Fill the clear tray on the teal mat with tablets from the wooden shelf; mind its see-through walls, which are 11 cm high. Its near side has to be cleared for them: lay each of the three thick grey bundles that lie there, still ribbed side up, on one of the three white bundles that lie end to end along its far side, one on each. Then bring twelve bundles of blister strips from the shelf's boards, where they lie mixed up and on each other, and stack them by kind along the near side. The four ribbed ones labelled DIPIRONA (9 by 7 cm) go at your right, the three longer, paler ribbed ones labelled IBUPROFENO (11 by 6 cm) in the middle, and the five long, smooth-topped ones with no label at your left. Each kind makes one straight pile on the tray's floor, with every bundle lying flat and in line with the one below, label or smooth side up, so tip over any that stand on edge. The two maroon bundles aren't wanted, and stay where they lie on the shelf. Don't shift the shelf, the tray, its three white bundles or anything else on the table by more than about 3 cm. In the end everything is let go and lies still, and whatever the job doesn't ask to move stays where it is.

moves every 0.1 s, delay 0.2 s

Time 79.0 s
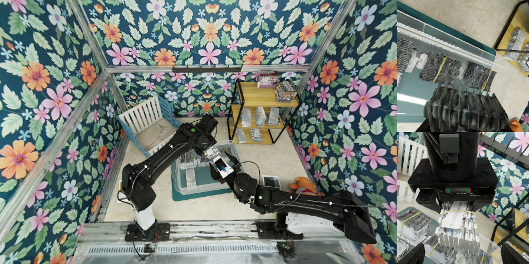C551 R521653339458510590581460542080 L508664363525588541579457545056

R543509514493509497500 L502503493496507504490
R541505514493507499511 L502506491496507505490
R537504515492506499511 L503508489496507505490
R534502517492506500506 L502509488496507505490
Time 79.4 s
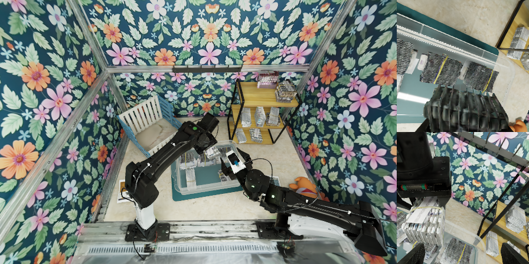C551 R534649343467510594587464534085 L508666362522590538581462544056

R522503512493503500500 L502507489497507504490
R521500513493503501500 L501510487496507505490
R524499515493503502500 L500515486496507507490
R530494519494505503500 L500519483495507508490
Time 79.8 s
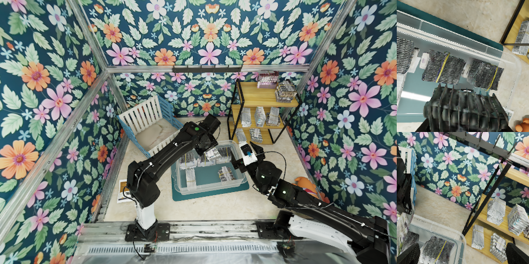C551 R545646349474513596590467529090 L509667361522591536584464541056

R522497514495504503500 L499518485495506508490
R519497513494503504500 L497518486495506508490
R520497516494503504500 L496518486496507508490
R529494521494505505500 L496521484496507509490
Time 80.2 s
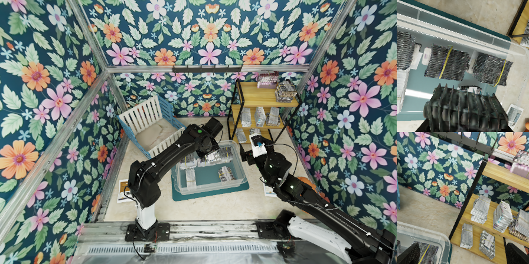C551 R554641354480513597593471523090 L510671358519593532587469537056

R521498517494503504500 L497516486497506508490
R518500516494502505500 L499515487497506507490
R518500518493502505500 L498516488497507507490
R526496522494504506500 L497521486497507509490
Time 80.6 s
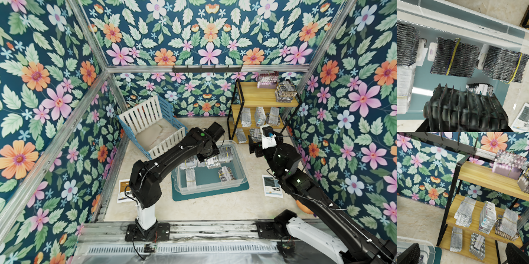C551 R564635360487513598596476516090 L510676354515594529591475534056

R520499517494503505500 L498518488497506507490
R519499516495501506500 L499518489498506507490
R520499518495501506500 L499518491498506507490
R528496523495503507500 L498521490498507508490
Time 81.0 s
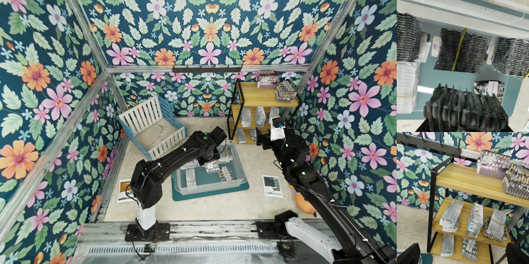C551 R573630366492513599598481510090 L510681351511596526593481530056

R520499518495502506500 L498517491498506507490
R519499517496501507500 L498518492498506507490
R521499518496501507500 L498518493498506507490
R529496523496503508500 L498522492498506508490
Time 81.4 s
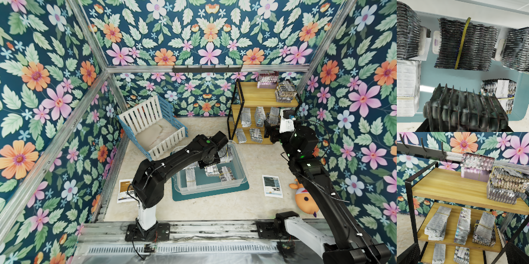C551 R582626371497512599599486505090 L510686349507597524596486526056

R522500519496502507500 L497519492498505507490
R520500519496500507500 L497519493498505507490
R523500521496500507500 L496519495499505506490
R530496525497501507500 L496522496499505507490
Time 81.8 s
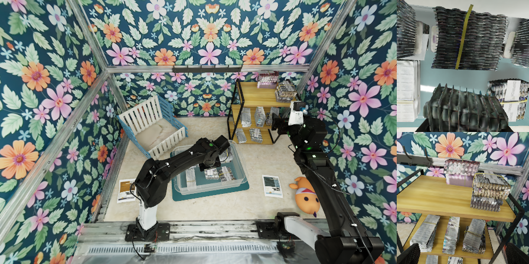C551 R592621377501512599600491501090 L510692348503597523597491523056

R523500520496501506500 L496519495499505506490
R518502520496500506500 L497519497499505506490
R515503521496500506500 L497518498499504505490
R516503523496500506500 L496519499499504505490
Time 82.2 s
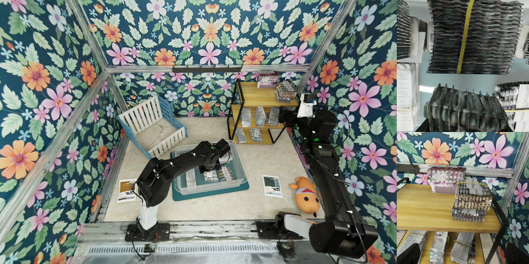C551 R601617383503511599600494497090 L510698347500597523598495520056

R518507521496501506500 L496518498498504505490
R512510516496500505500 L496514497498503505490
R506511514496500504500 L496513497499503504490
R502511515496499504500 L495513497499502504490
